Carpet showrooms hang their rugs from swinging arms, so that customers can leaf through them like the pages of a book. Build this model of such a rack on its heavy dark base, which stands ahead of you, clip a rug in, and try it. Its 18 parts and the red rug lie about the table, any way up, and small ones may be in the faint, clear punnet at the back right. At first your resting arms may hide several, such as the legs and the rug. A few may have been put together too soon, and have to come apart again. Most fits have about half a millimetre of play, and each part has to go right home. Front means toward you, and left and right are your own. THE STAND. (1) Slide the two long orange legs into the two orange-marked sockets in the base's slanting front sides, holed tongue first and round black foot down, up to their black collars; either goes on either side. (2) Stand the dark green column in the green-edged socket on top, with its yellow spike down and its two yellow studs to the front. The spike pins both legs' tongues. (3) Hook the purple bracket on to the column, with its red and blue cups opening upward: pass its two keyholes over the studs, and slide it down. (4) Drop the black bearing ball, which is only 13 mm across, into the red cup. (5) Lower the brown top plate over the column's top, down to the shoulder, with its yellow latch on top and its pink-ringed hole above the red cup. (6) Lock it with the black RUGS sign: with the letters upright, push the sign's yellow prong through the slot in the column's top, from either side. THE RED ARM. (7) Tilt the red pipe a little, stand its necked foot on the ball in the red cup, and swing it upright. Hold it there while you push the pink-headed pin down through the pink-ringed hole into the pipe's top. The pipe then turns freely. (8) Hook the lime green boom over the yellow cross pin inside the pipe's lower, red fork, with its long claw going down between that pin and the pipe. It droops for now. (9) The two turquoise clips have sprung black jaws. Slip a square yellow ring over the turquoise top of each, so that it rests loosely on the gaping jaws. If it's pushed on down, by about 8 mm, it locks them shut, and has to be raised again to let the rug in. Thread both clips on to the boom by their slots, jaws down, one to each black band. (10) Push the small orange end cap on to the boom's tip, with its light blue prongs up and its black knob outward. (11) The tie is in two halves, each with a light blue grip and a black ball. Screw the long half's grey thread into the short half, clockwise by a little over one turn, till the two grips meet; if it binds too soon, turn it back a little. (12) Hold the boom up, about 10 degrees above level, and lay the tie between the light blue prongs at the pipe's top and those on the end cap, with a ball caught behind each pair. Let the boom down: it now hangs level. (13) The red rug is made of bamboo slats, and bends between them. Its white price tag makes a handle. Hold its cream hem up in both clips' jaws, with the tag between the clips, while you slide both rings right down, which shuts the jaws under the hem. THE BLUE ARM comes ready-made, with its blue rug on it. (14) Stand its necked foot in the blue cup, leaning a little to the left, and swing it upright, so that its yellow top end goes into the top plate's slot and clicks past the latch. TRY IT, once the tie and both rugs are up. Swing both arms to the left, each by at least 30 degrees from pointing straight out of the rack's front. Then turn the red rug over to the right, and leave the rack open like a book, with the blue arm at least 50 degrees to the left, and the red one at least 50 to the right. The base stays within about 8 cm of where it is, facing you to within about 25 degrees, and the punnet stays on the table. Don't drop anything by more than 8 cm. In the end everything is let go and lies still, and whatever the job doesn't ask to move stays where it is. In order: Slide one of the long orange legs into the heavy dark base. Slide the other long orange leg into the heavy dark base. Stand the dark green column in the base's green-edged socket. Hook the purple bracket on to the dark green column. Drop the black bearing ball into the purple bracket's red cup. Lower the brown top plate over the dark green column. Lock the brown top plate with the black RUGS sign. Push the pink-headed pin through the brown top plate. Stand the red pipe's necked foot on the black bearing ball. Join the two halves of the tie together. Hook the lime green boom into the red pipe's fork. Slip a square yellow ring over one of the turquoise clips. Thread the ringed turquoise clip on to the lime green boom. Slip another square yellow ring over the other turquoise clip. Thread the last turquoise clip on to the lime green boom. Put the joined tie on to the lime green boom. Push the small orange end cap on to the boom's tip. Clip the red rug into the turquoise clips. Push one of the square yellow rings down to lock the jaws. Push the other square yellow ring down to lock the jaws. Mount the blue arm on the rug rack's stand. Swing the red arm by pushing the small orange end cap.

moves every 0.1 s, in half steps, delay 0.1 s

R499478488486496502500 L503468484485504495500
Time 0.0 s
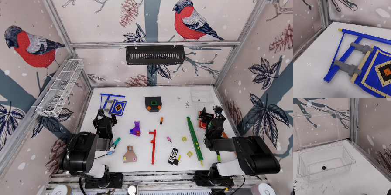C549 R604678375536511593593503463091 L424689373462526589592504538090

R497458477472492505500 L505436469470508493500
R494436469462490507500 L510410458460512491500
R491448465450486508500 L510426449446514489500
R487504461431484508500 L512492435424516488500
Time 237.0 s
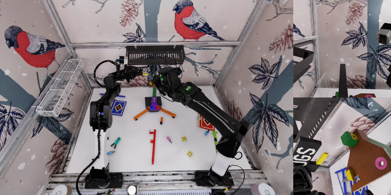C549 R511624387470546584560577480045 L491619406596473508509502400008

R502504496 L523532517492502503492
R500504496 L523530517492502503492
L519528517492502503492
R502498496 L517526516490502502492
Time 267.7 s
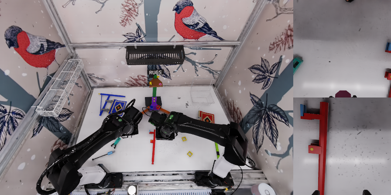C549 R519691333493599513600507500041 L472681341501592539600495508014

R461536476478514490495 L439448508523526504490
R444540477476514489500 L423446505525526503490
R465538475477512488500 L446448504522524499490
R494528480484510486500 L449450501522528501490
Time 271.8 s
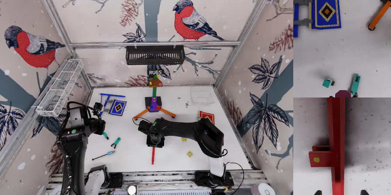C549 R510712328499600500600501491037 L438660341515576563597501476014

R495526502
R495524502
R497524501
R499526502
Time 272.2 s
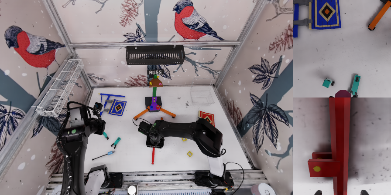C549 R509715329498600500600502491037 L438660341515576563597501476014

R500520500
R498514499
R498508499499500497464
R500504500499500497464
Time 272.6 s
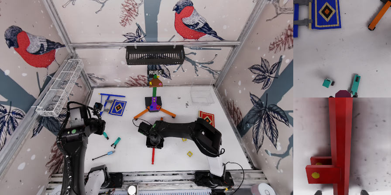C549 R509716329498600500600502491026 L438660341515576563597501476014

R500504500499500497486
R500504500499500497488
R500504500499500497488
R502504501499500497488
R502504501
R500504500
R500504500
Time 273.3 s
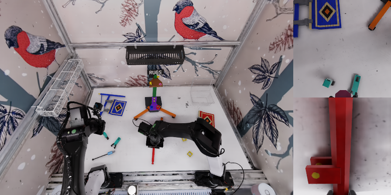C549 R509716329498600500600502491014 L438660341515576563597501476014

R500504500
R502504501
R501504498
R501504498
R501504498
R502504501
R503474503
R502444505502498501490
R503444503
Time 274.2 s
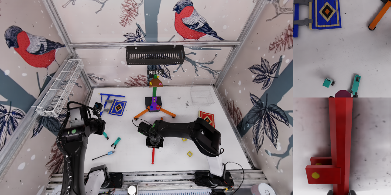C549 R509716329499600500600501491014 L438660341515576563597501476014

R503432519515488511490
R506424531525478518490
R506414545535470525490 L527506514500500485490
R500414555541468530490 L552510530501500468490
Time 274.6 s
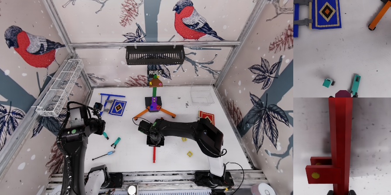C549 R510711331499600504600502496014 L438660342514576563597501476014

R493434545535474525490 L550510529501500470490
R490438546535472525490 L563516535498500460490
R489436550538470528490 L574512540500498452490
R490440542532474526490 L562510532501498459490
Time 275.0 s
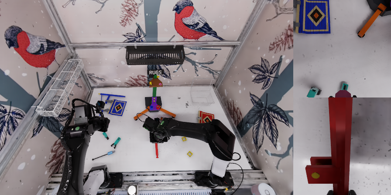C549 R512705336490598517599509509014 L444662346524574563596488477014

R487426549538472528490 L568506535501498454490
R481422553542470532490 L574502540502498451490
R483432543536474527490 L566504534501500459490
R483422547540472529490 L569506536500500456490
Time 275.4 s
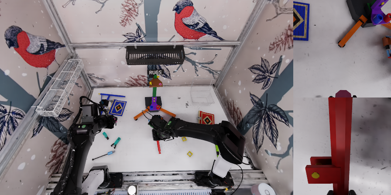C549 R514701341480594527597514521014 L453665351538568562592469478014

R479416552542468532490 L573500542502498451490
R483424543535474529490 L564500533503500460490
R481416546539472531490 L568502535503498455490
R475410546542466534490 L573496542504498451490
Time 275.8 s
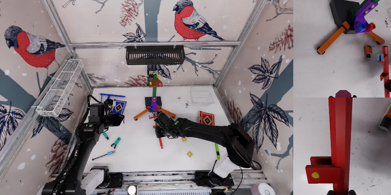C549 R516697347471588537593517533014 L462667356549561562585452480014

R476420533534470531490 L562496532505500460490
R476410539540468533490 L567496537504500456490
R472404542543464537490 L573488542507498450490
R473412532538468532490 L562490532505500459490
